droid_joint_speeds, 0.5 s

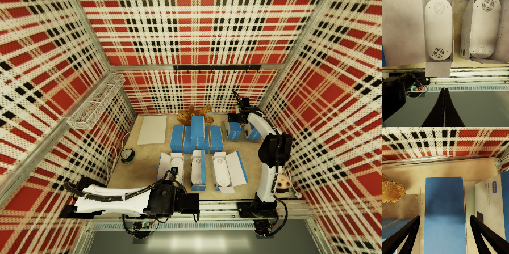R joints 3 123 112 -46 4 7, 551 -285 145, 54 -4 -84, -10 -100 -1, 93. L joints -92 70 69 -88 -17 -91, 46 126 189, 28 0 -96, -2 -100 0, 0. Camera -50 53 799, 63 0 -77, -1 -100 -1

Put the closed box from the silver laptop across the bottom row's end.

[0.00, 0.14, 0.00, 0.00, 0.00, 0.00, 0.06, 0.00, 0.00, 0.00, 0.00, 0.00, 0.00, 1.00]
